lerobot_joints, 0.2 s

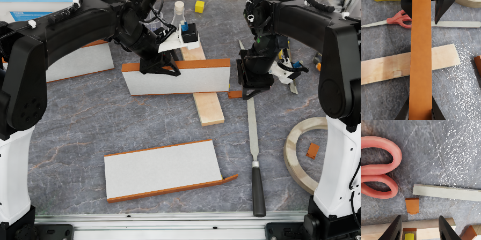R joints 12 118 89 -61 -9 98, 369 -192 44, -6 15 -99, -100 -8 4, 47. L joints -28 122 99 -45 35 54, 383 -12 109, 0 -63 -78, -100 2 -2, 22. Camera -119 -8 727, 50 -2 -87, -1 -100 2
{"right_j1.pos": 12.4, "right_j2.pos": 117.9, "right_j3.pos": 88.6, "right_j4.pos": -61.3, "right_j5.pos": -9.3, "right_j6.pos": 97.7, "right_grip.pos": 50, "left_j1.pos": -28.4, "left_j2.pos": 121.7, "left_j3.pos": 99.0, "left_j4.pos": -44.7, "left_j5.pos": 34.5, "left_j6.pos": 54.1, "left_grip.pos": 23}

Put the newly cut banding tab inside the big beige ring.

{"right_j1.pos": 13.2, "right_j2.pos": 118.8, "right_j3.pos": 84.9, "right_j4.pos": -53.0, "right_j5.pos": -10.0, "right_j6.pos": 100.4, "right_grip.pos": 49, "left_j1.pos": -28.4, "left_j2.pos": 123.5, "left_j3.pos": 97.9, "left_j4.pos": -47.2, "left_j5.pos": 32.8, "left_j6.pos": 53.9, "left_grip.pos": 0}
